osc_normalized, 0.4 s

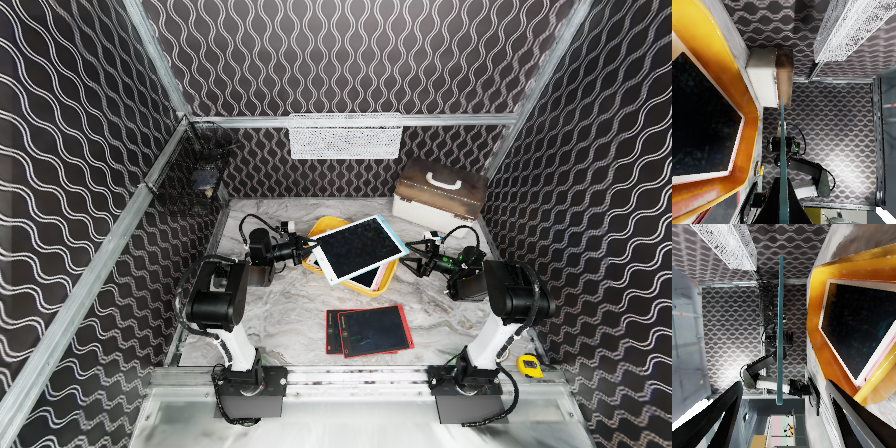R 335 -165 171, 33 94 2, -1 2 -100, 87. L 365 123 185, 29 -95 -4, 3 -4 100, 5. Camera -133 59 897, 63 0 -77, 0 -100 -1

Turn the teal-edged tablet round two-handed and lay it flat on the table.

[0.137, 0.150, 0.018, 0.000, -0.023, 0.037, -0.89, -0.001, 0.000, -0.001, -0.001, 0.000, -0.001, 1.00]
